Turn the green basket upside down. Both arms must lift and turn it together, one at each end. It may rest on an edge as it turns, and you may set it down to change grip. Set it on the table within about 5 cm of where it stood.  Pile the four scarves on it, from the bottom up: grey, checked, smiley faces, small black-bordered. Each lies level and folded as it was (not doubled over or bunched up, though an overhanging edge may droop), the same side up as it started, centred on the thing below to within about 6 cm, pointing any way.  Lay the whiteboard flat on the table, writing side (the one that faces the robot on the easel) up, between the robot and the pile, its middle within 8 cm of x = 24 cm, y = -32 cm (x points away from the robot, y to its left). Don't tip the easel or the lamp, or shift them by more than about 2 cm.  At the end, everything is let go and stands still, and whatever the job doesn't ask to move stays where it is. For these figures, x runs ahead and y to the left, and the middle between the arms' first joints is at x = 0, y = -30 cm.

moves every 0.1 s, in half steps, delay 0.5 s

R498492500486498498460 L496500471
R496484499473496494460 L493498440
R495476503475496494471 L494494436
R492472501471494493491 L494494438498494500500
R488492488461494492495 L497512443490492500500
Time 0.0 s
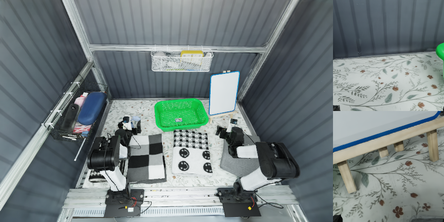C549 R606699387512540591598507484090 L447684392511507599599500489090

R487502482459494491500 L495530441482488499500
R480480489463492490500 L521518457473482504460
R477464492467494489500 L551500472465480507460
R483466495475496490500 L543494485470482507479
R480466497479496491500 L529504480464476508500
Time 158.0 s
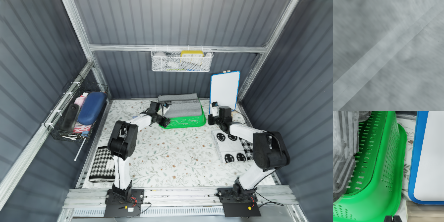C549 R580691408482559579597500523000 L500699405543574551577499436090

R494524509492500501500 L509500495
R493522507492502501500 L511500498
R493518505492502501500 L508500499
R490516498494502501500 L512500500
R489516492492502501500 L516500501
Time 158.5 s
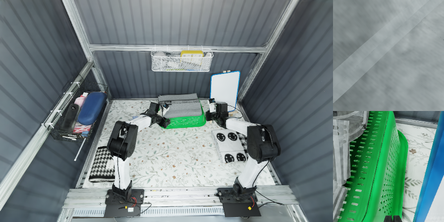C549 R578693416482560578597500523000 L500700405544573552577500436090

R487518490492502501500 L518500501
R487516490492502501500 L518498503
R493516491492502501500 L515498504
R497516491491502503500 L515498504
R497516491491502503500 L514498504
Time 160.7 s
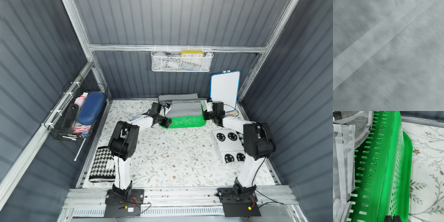C549 R576695418485562577598499521000 L503699405543573553578500437090

R495504495 L505502495
R495504495 L505504495
R494504497 L505504495
R494504497 L505502495
R492502497 L505502495
R494502497 L505502495
R494502497 L505502495
R494500499 L505502495
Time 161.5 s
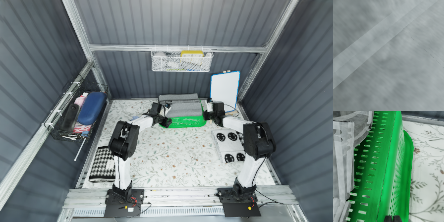C549 R576696418484562577598499521000 L503699405543573554578501437090

R494502499 L505502495
R494502499 L505502495
R494502499 L503502494
R494500499 L503502494
R494500499 L503502494
R494500499 L503502494
R496500499 L503502494
R496500499 L503502496
R492500499 L505502495
R490500498 L509502495
R486500496 L511502494
R481500493 L513500492
R481498481 L513500480
R481498469 L513500468
R479500456 L511500455
R477494452 L511498445
R475480466 L510496447
R475470476508498503500 L508496451494502497500
R475464480510496504500 L508496453494502497500
R475464480512496502500 L508496451492502497500
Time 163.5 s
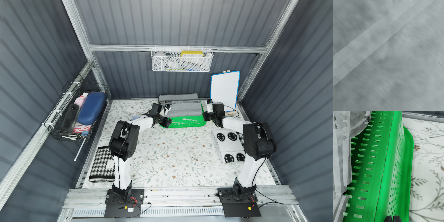C549 R576697416485563576598499520000 L503700405543572555578502437090

R482458489514498502500 L503496456492500499500
R523442508521512497500 L475496476495490503500
R557432523523524494500 L442492497499478508500
R569430527526528492500 L432484507502472511500
R570434531526530490500 L430478517506470511500
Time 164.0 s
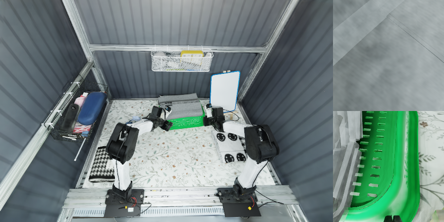C549 R572702407481568571597502524000 L506700398546571554575501434091

R571440536524530490500 L431476526506470511500
R570440542524532490500 L433480528506470511500
R572436544526532490500 L432482530506470513500
R572436544526532490500 L432482530506470513500
R572438544526532490500 L432482530506470513500
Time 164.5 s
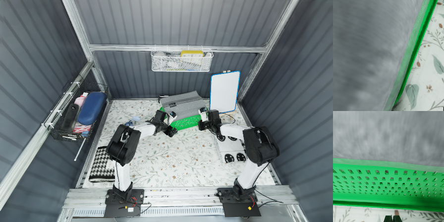C549 R563704400470569566593507535000 L514703389555571544567494426091

R564444541524528490500 L437486528506472513500
R555460533518526489500 L441496525504474515500
R541482521510520489500 L452510519502480514500
R526494512506514491500 L468516511500486514500
R519498509503510492500 L481512507500490510500
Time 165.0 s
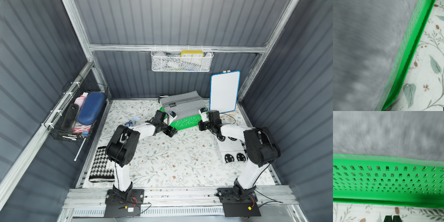C549 R564701400471567568594507534000 L513700388555570545568494427091

R511498506501506494500 L489506506501494506500
R506500503 L495502505
hold
hold
hold
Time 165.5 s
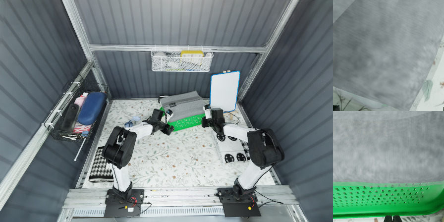C549 R570696404479563575597502526000 L507699391548572551574497433091

hold
R496484477494500499500 L499486496509496493500
R495472453490502498500 L495472493516492488500
R493452440492504501500 L482456471523486485500
R488442437493506503500 L478434460529482480500
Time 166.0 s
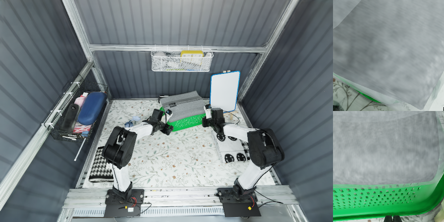C549 R571696404482563576597500523000 L505700392545573552576500435091

R488468446491504503500 L485434469529484482500
R488498464487510508540 L487436468525488484500
R487514482484516514540 L488446460523490485500
R481512493483520520540 L479454440518490489500
R482506499487518516540 L485460453514492490500
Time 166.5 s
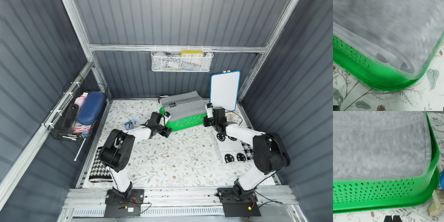C549 R571689400483562576598500521000 L502700387544570556579499439091

R481508503487518516538 L487452457516492488500
R482518499483520518519 L483452455518492489500
R480522499481522519500 L476454437518492489500
R482522497483518516500 L483458453516494490500
R480518499483524520500 L484460459514494490500
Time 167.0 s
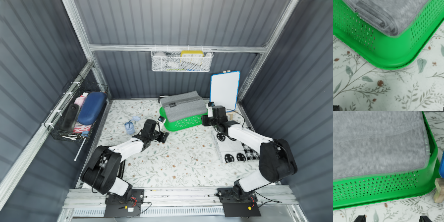C549 R568681397484563576599509513066 L496690374544559568584500445090

R476516500480528525500 L485470457511494492500
R469512503477534529500 L490486464505496495500
R469512503475536532500 L495494479
R470516499473538532500 L501504496
R472522498471540532500 L502512498
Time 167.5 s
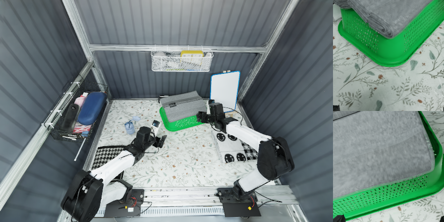C549 R565680398485565574598520502084 L492681365545548575586500449090

R472524496471540532500 L502508498
R472524496471540532500 L504508499
R472522496471540532500 L504508499
R472520496471540532500 L504506499
R472522496471540532500
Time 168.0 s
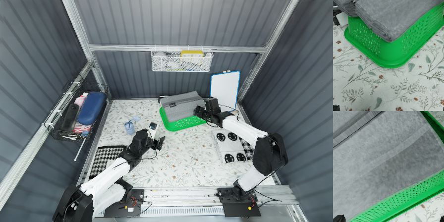C549 R559676401486569571589540479084 L490677360545543578587500451090

R471524493471540532500
R469524493469540531500
R467524493469538531500
R467524493469536531500
R471528491469534529500
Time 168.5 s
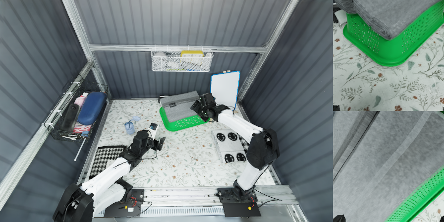C549 R553673403486573566570555455084 L491678360545544578587500451090

R476532488472526522500
R478534488477520517500
R480534487480514511500
R479530491482512509500
R477526494484510510500
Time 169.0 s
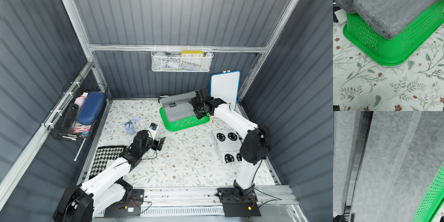C549 R548670406485577562547561436084 L491679360544545578587500451090

R478526497484510510500
R483530493485506506500
R487534490486502500500
R490538488486500498500
R490536488488498496500
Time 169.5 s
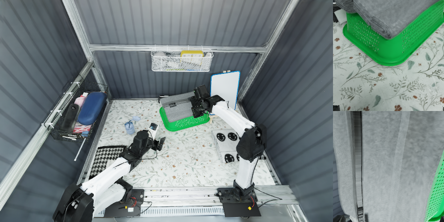C549 R545669407483579559529562427084 L491679360544545578587500451090

R489536490488496496500
R489534490488496496500
R491530491490496496500
R495520493494498497500
R499506496
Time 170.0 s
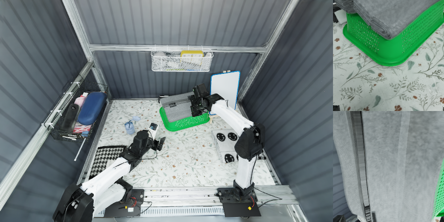C549 R544668407482579559524561425084 L491679360545544578587500451090

hold
hold
hold
R496526514
R492552527
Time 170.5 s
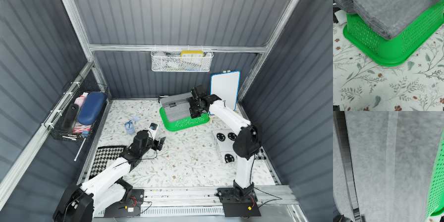C549 R542672406482582555526557422084 L491678360545544578587500451090

R491564531
R494568527498500500500
R496550526500500500496
R495530530
R497520530504500503492
R497516530504500501494
R500514522504500501488
R501512516504500501490
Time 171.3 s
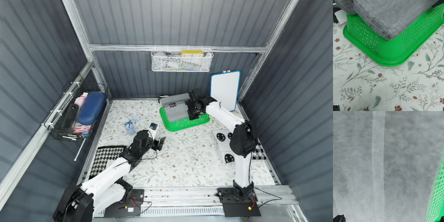C549 R541682409483584552527555421084 L491678360545544578587500451090

R506512511504500501495
R509514509
R507512509502500500491
R507510507500500500491
R507508507500500498482
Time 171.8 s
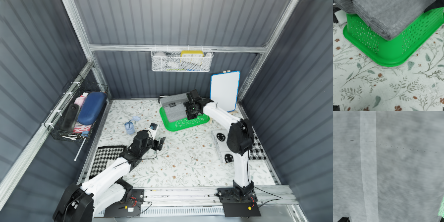C549 R539686411483584552527555421067 L491678360545544578587500451090

R509508507500500498482
R505508505500500498482
R503506505500500500482
R506508503500500498482
R506508501500500498482
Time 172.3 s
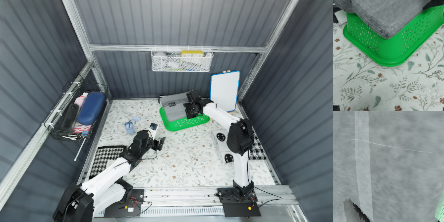C549 R539686411482583553526556421056 L491678360545544578587500451090

R506510499498500498482
R507512495496502497483
R507512493494502497491
R507512493494502497491
R507512493494502497491
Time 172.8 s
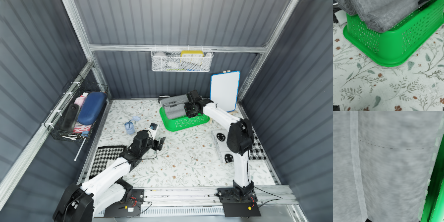C549 R539686412481582554527557422028 L491678360545544578587500451090

R507512493
R507510493
R505510493
R504504490
R502498490498502498490
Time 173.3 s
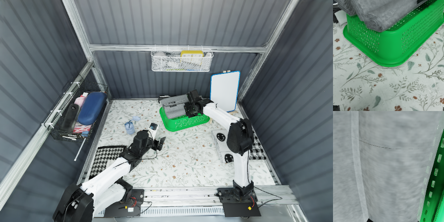C549 R538686413481581555527558423027 L491678360545544578587500451090

R496482489502504500490
R492470487506504501490
R486450484512506502490
R485430481516508503490
R481402479523508506490
R475374476531508509490
R473344478543506513490
R471350489542504515485
R470328495549504520485
R472350508543504521490
R475346502545504521495
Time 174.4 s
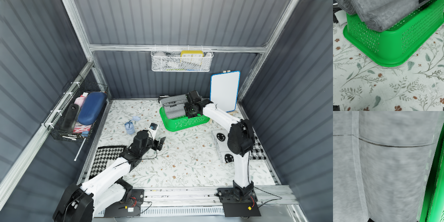C549 R539684409486582556525558422024 L491678360545544578587500451090

R475336494549504522500
R473350494545502521500
R475338492547502524500
R479336495549504524500
R483342493547504524500
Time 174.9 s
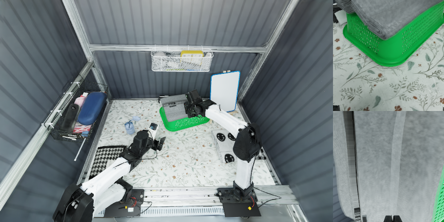C549 R538673406487575564523565428000 L491678360545544578587500451090

R481346491545502523500
R481358491541500523500
R481372491537500522500
R481388493533500521500
R481396495529498521500
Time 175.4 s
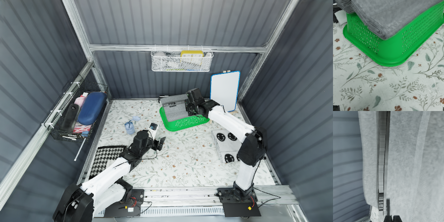C549 R537661404487566574521575437000 L491678360545544578587500451090

R483400495527498521500
R483400495527498521500
R483400495527498521500
R483400495527498521500
R485406496525498518500
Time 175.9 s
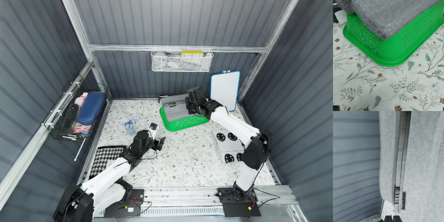C549 R537654404487560579518580442000 L491678360545544578587500451090

R488428500520498515500
R491456505513500510500
R495482507507500505500
R495496505
R497502504
R498506502
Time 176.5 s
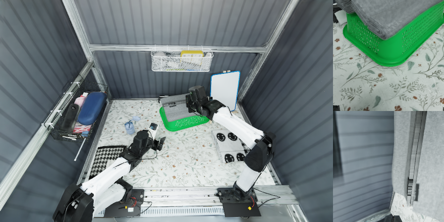C549 R535644402482551584514586450000 L491678360545544578587500451090

R498508500
R498508500
R498508500
R500508500
R500508500
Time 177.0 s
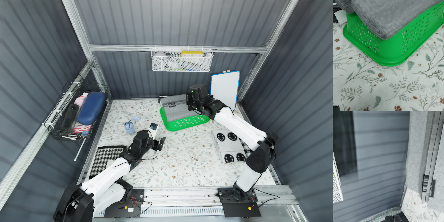C549 R535641403481548586511588454000 L491678360545544578587500451090

R500506500
R500506500
R498536510485494494500
R497564520471490491500
R499588532461488488500
R504608539456488485500
R513604532456488485500
R514600529456488485500
R514596525456488485500
R515590523458488485500
R511584534465490488500
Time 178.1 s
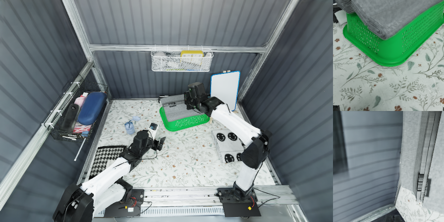C549 R532646407479555581514583447000 L491678360545544578587500451090

R507576546471490491500
R504564551479492495500
R508570536479494495500
R516580515477498492500
R516582501477498490500
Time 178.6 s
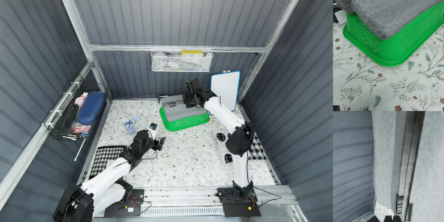C549 R533662417480573565522568430000 L491678360545544578587500451090

R512576500481498493500
R511558498486498496500
R509542493490498498500
R511536482492500499500
R511510471
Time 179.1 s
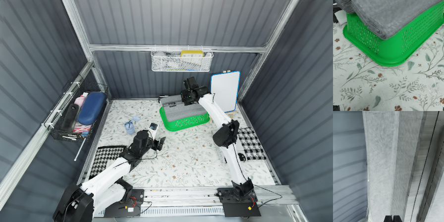C549 R532671427480578560524563426000 L491678360545544578587500451090

R518502452494500499500
R521508447492502499500
R517512444492502497500
R513516441490502496500
R510496453496502499500
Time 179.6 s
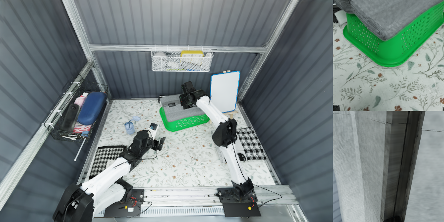C549 R532680426481580557525560424000 L491678360545544578587500451090

R508476463502502500500
R509446467515502506540
R510418465527502510540
R519418446532502513537
R523450431531502511512
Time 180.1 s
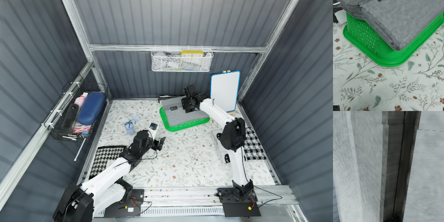C549 R534681418482581556526559423000 L491678360545544578587500451090

R524464437531504511506
R523458443532504513500
R523452445534504516500
R526458437530504513500
R527472433532504513536
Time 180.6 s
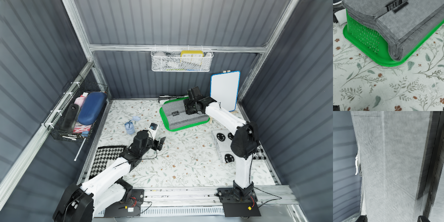C549 R537672409479574564524567430047 L491678360545544578587500451090

R525486433534504516536
R523498443532504515519
R519510458532502515500
R512514474532502515500
R509518479530502513500
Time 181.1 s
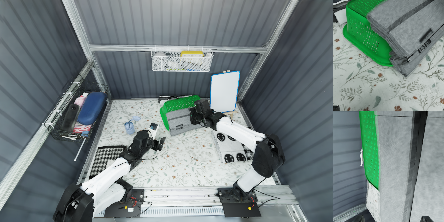C549 R542670392475561575520579442066 L491678360545544578587500451090

R504502488525502510500
R500492498523500510500
R500490502519500507500
R504502501514500504500
R505510497510500502500
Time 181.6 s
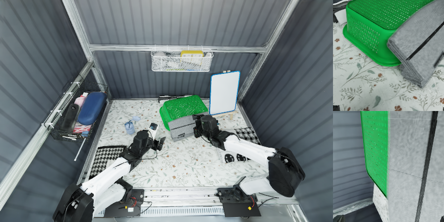C549 R547677381473550582516587453085 L491678360545544578587500451090

R503514496506500499500
R503520496
R503524496
R503530494
R503528494
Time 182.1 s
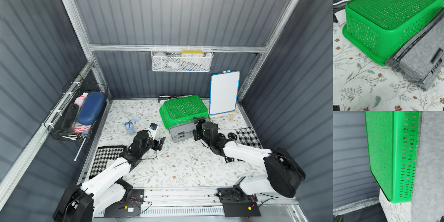C549 R547680380471540587512591461085 L491678360545544578587500451090

R503522496
R503514496
R503512496
R503514496
R503516496
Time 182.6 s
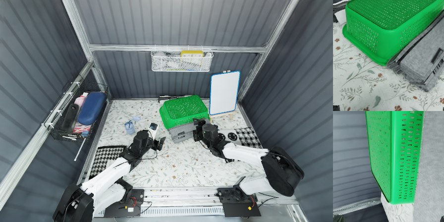C549 R547682380472539588511592463085 L491678360545544578587500451090

R503514496
R502508498
hold
hold
hold
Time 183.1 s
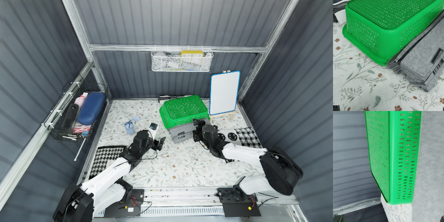C549 R547683379472539588511592463085 L491678360545544578587500451090

R503510496490498496500 L507496530500498502500
R503522494481498491500 L515492557499498504500
R506530491472498487500 L521482584499496504500
R503520496477498490500 L515466569506496501500
R502508502473498494500 L513452573511496498500
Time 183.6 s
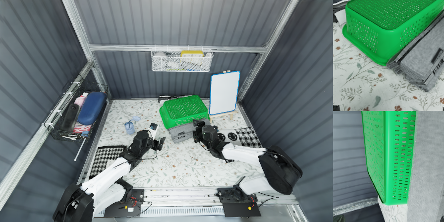C549 R547684379472539587513592463085 L491678360545544578587500451090

R501504506467500493500 L514458577508496499500
R498498510463500492500 L518468592504496501500
R503500509459502491500 L519472596502496502500
R508510501455502489500 L519472594
R511518498453502489500 L518474592500496502500
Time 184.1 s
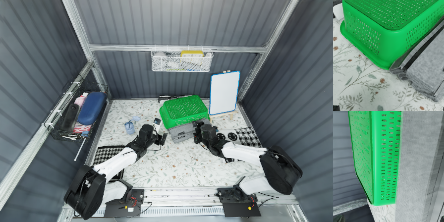C549 R548687378473549583519587455085 L494681369542550576588500452090

R511518496451502488500 L516482588
R513518494451502488500 L516486588495498503500
R513516492453502489500 L515490585493498503500
R514520486453502489500 L515490585493498503500
R515524484451504488500 L515492585494498501500
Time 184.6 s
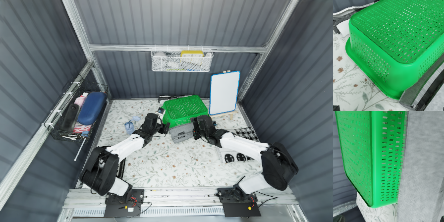C549 R546684382476565572524576440085 L499677389538550578589502455090

R517526482451504488500 L513494583494500501500
R517520480463504492500 L507500556494500501500
R520520477463506490500 L505500556491500503500
R520518477461506490500 L508498562492500501500
R516514486459506489500 L514492579494500501500
